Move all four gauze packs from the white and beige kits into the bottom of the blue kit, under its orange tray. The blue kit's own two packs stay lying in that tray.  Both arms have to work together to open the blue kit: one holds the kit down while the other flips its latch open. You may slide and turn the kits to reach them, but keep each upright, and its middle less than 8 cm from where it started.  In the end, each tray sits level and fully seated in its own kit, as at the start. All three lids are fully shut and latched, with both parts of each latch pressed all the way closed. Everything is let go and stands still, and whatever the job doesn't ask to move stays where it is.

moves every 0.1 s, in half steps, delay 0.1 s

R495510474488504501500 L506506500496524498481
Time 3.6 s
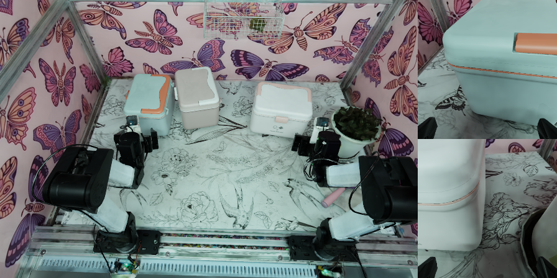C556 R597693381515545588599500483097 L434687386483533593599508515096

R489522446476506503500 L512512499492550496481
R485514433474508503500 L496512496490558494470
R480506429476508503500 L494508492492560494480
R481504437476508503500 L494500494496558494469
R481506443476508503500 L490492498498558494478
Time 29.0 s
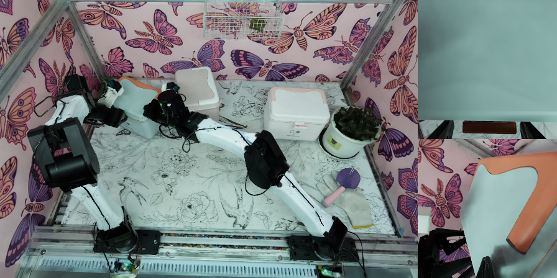C556 R442671399426532560551584518000 L417680399525581553588503453063

R498548492494498490500 L502504498
R500546492494498490500 L502504498
R502546492493498488500 L502504498
R502546492493498488500 L502504498
R502546492493498488500 L502504498
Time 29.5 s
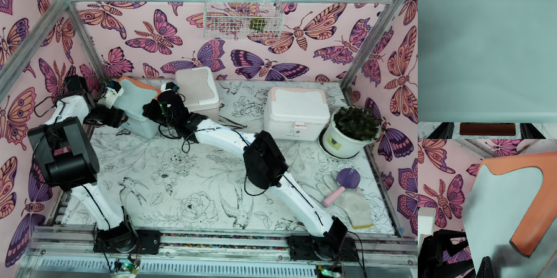C556 R441671399426530560550585519000 L417681399527581552588501453063

R502546492493498488500 L502504498
R502546492493498488500 L502504498
R502546492493498488500 L502504498
R502546492493498488500
R502546492493498488500
R502546492493498488500
R502546492493498488500
R502546492493498488500 L498500502500500502460
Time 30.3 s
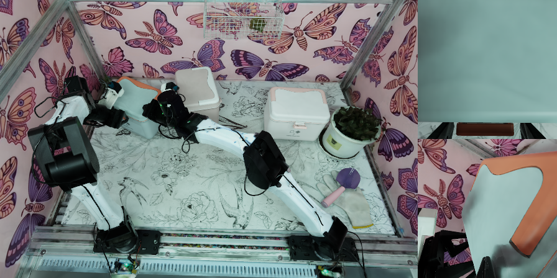C556 R441671399426530560550585519000 L418681399527581552588500453063

R502546492493498488500 L498498502500500502460
R502546492493498488500 L498500502500500502460
R504546492493498488500 L500500500500500502460
R504544492493498488500 L500498500500500502460
R504544492493498488500 L500500500500500502460
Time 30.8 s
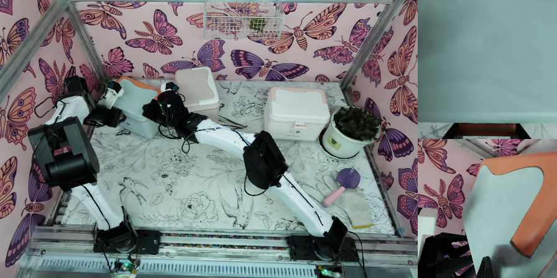C556 R441670399426530560550585520000 L417681399527581552588501453042

R504546492491498488500
R504544492493498488500
R502544492493498488500
R502544494494498490500
R504542492494498490500
R504544492494498490500
R504546492491498488500
R504546492491498488500
R504544492491498488500
R502544492494498490500
R502542492494498490500 L495508480478498509490
R504544492494498490500 L494518460459496516490
R504546492491498488500 L494516458447496521490
R504546494491498488500 L494514458443498523490
R504544494491498488500 L494510456443500523490
R504542494491498488500 L494506454443500523490
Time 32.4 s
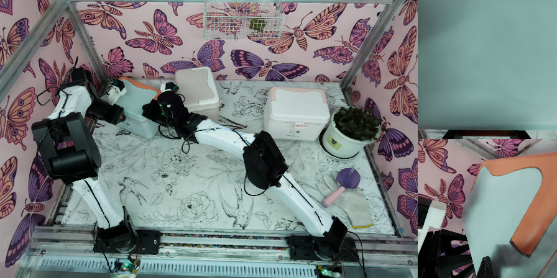C556 R441670399425529560549585520000 L417681398518591537589501455042

R504542494491498488500 L494502454443500523490
R504542494493498488500 L494498456443500523490
R504542494494498490500 L495492472453502522490
R504542494494498490500 L497488486463504520490
R504542494494498490500 L500484506481504511490
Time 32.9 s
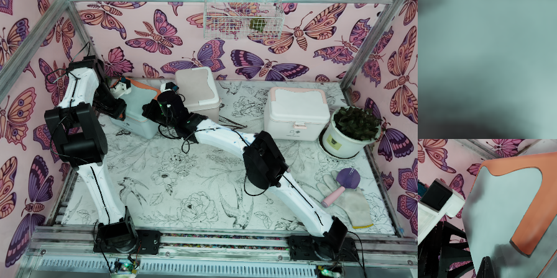C556 R441670399425530560549585520000 L416681397505599512589501455042

R504542494492498490500 L501480524498506506490
R506542494491500488500 L501476524516506497490
R506542494491500488500 L501472522530506491490
R506542494491500488500 L501470524541506484490
R506542494491500488500 L505464526549508482490
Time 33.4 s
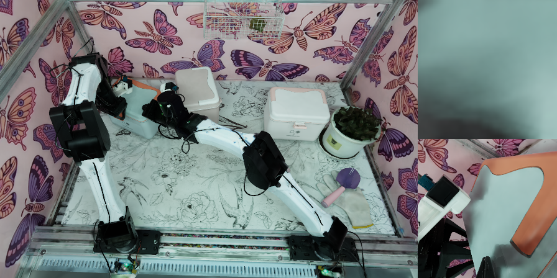C556 R441670399425529559549585520000 L416681397504599509589501454042

R506542494491500488500 L503462522551508479490
R506542494491500488500 L503462518551508479490
R506542494491500488500 L503460516551508479490
R506542494491500488500 L503460516549506480490
R506542494491500488500 L503462512547506482490
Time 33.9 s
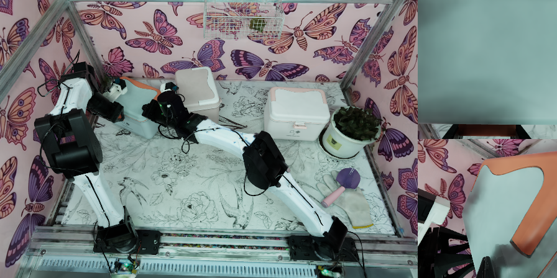C556 R441670399425529559549585520000 L416680397517592535589501454042

R506542494491500488500 L500466508543506482490
R506542494491500488500 L502472504537504484490
R506542494491500488500 L502476502531504486490
R506542494491500488500 L502482498523504489490
R506542494491500488500 L502486494516504491490
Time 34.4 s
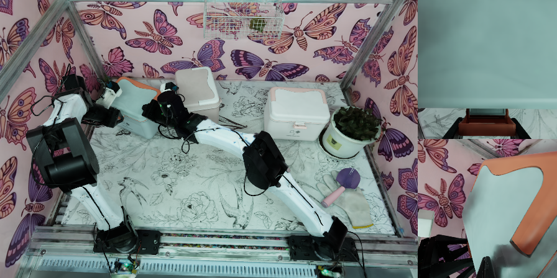C556 R441670399425529559549585520000 L416680396525583550589501455042

R506542494491500488500 L504486494510504496490
R506542494491500488500 L502486494506502498490
R506542494491500488500 L502486494
R506542494491500488500 L502486494
R506542494491500488500 L502486494
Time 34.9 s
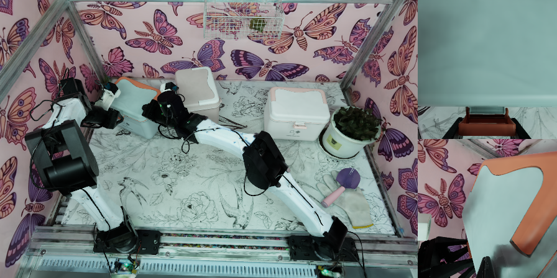C556 R441670399425529559549585520000 L416680396527580554589501455042

R506542494491500488500 L502486494
R506542494491500488500 L502486494
R506542494491500488500 L502486494
R506542494491500488500 L504490496
R506542494491500488500 L504492498
R506542494491500488500 L504496498
R506542494491500488500 L504498498
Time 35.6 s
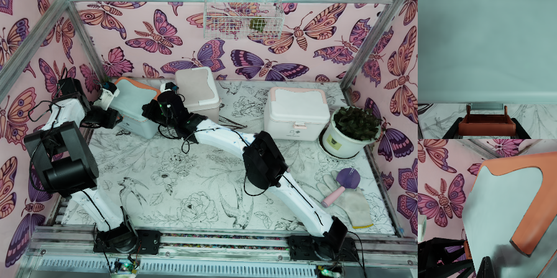C556 R441670399425529559549585520000 L416678396527579555589501455042

R506542494491500488500 L504498498
R506542494491500488500 L504498498
R506542494491500488500 L504498498
R506542494491500488500 L504500498
R506542494491500488500
R506542494491500488500
R506542494491500488500
R506542494491500488500 L503488516524506493490
R506542494491500488500 L501476530547508486490
R506542494491500488500 L503482526555508481490
R506542494491500488500 L501486524553508481490
R506542494491500488500 L501488522549506484490
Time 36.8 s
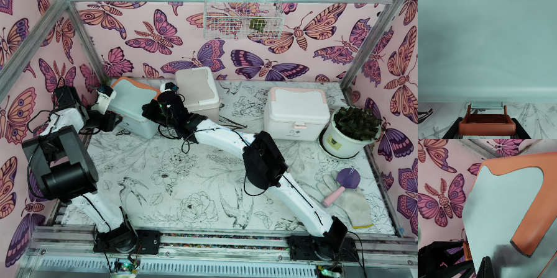C556 R441670399425529559549585520000 L416678396533568566589501455042

R506542494491500488500 L503490522547506484490
R506542494491500488500 L503490520545504484490
R506542494491500488500 L501490520543504486490
R506542494491500488500 L499488518541504486490
R506542494491500488500 L499488516539504486490
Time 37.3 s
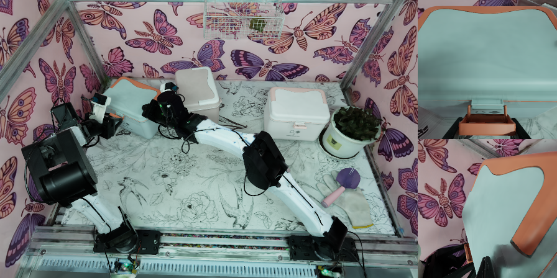C556 R441670399425529559549585520000 L416679395539547579589501455042

R506542494491500488500 L499488516537504486490
R506542494491500488500 L503488518537506486490
R506542494491500488500 L503490518535506488490
R506542494491500488500 L503490516535506488490
R506542494491500488500 L501488516533504488490
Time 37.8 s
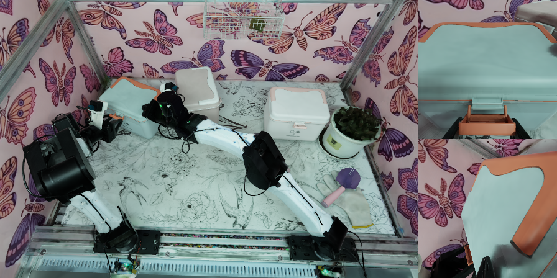C556 R441670399425529559549585520000 L415679395542531585589501455042

R506542494491500488500 L501486514533504488490
R506542494491500488500 L501486514531502488490
R506542494491500488500 L501484512531502488490
R506542494491500488500 L500482510529502489490
R506542496491500488500 L502480508529502489490
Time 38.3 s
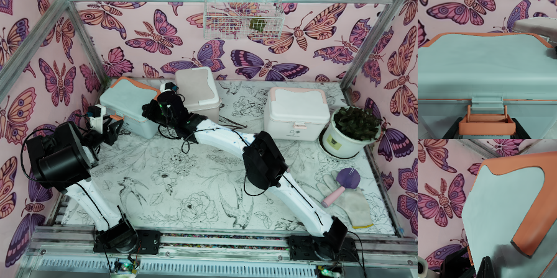C556 R441670399425529559549585520000 L416680395545516588589501455042

R506542496491500488500 L502494506523502489490
R506542494491500488500 L502508506517502487490
R508542494491500488500 L502506504511502489490
R508542496491500488500 L502504504508500492490
R508542496491500488500 L502504502506500494490
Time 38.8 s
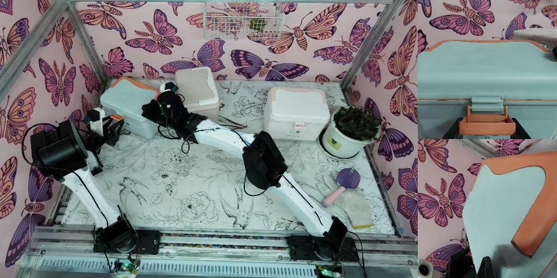C556 R441670399425529559549585520000 L416680396546506589589500454042

R508542496491500488500 L502504502504500494490
R508542496491500488500 L502504502504500494490
R508542496491500488500 L502504502
R508542496491500488500 L502504502
R508542496491500488500
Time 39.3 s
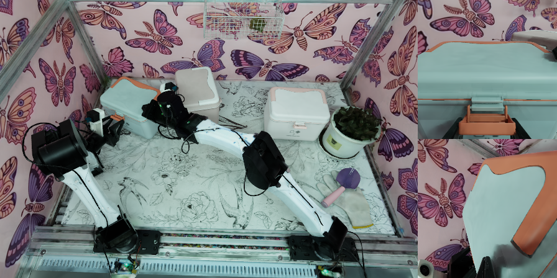C556 R441670399425529559549585520000 L416680396546504589589500454042

R508542496491500488500
R508542496491500488500
R508542496491500488500
R508542496491500488500
R508542496491500488500
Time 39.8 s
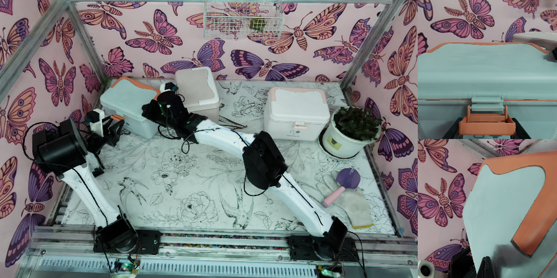C556 R441670399425529559549585520000 L416680396546503589589500454042

R510532494489500485500 L500502500498500500526
R514524491487500481500 L500502500498500500526
R512500491487500483500 L502508500494500496524
R510478494491500486500 L498514498492500494500
R508448496498500496500 L494496494492498496500
R508420498502500504500 L492476490494498496500
